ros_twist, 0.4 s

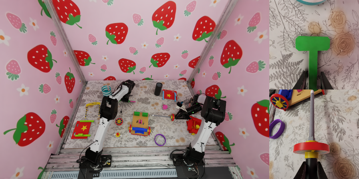R 288 -299 50, -15 80 -58, 90 -13 -42, 19. L 488 144 19, 21 24 -95, 97 -15 18, 24. Camera -132 66 863, 67 -2 -74, -2 -100 1

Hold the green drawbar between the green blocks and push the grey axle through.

right_twist: {linear: {x: 0.000, y: 0.000, z: 0.000}, angular: {x: 0.00, y: 0.00, z: 0.00}}
right_gripper: {position: 0.000}
left_twist: {linear: {x: 0.000, y: -0.001, z: 0.001}, angular: {x: 0.00, y: 0.00, z: 0.00}}
left_gripper: {position: 0.022}
